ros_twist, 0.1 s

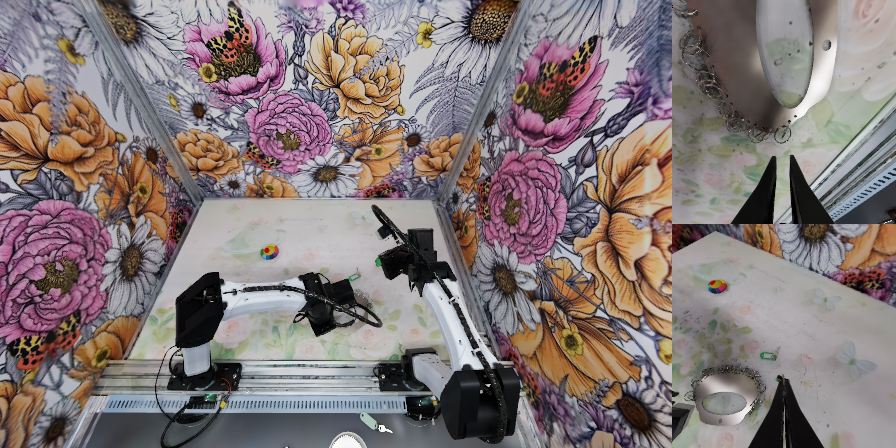R 296 -224 190, 61 41 -67, 56 -83 0, 2. L 137 -35 52, 3 -4 -100, -91 -42 -1, 14. Camera -149 -83 875, 65 1 -76, 0 -100 0

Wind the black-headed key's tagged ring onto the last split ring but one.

right_twist: {linear: {x: 0.000, y: 0.000, z: 0.000}, angular: {x: 0.00, y: 0.00, z: 0.00}}
right_gripper: {position: 0.000}
left_twist: {linear: {x: -0.002, y: 0.014, z: -0.006}, angular: {x: -0.13, y: -0.18, z: -0.62}}
left_gripper: {position: 0.013}
